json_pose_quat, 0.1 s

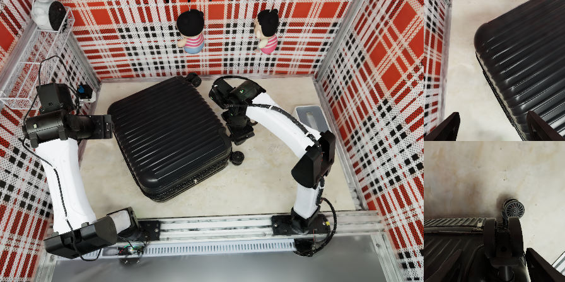R 293 -86 205, 20 -7 -98, -90 -40 -16, 72. L 255 350 317, 56 -1 -83, -1 -100 0, 72. Camera -166 17 930, 50 -1 -86, -4 -100 -1
{"right": {"position": [0.293, -0.086, 0.205], "rotation": [0.025, -0.829, 0.549, -0.103], "gripper": 0.072}, "left": {"position": [0.255, 0.350, 0.317], "rotation": [0.002, 0.956, -0.006, 0.292], "gripper": 0.072}}

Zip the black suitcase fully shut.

{"right": {"position": [0.289, -0.092, 0.236], "rotation": [0.053, -0.826, 0.548, -0.121]}, "left": {"gripper": 0.073}}
